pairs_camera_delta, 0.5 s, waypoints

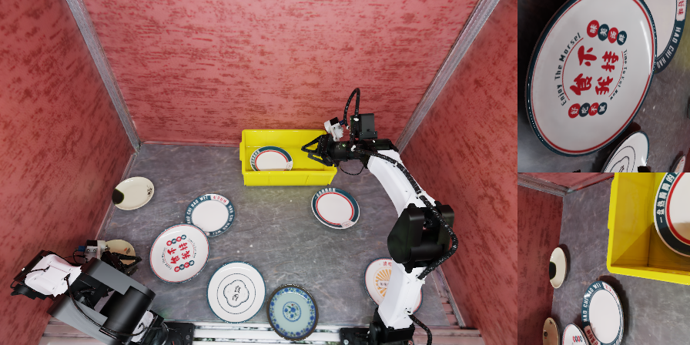R 161 -67 876, -78 -1 63, 56 42 71, 41. L -345 255 752, 49 -1 87, 48 -83 -27, 28. Camera 883, 4 -63 -78

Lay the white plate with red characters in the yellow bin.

R: position x=+0 y=+0 z=+0 rotation rx=-0.6 ry=+0.2 rz=-0.3 grip=+1 | L: position x=+1 y=+35 z=+18 rotation rx=+2.5 ry=+1.8 rz=-1.6 grip=+1
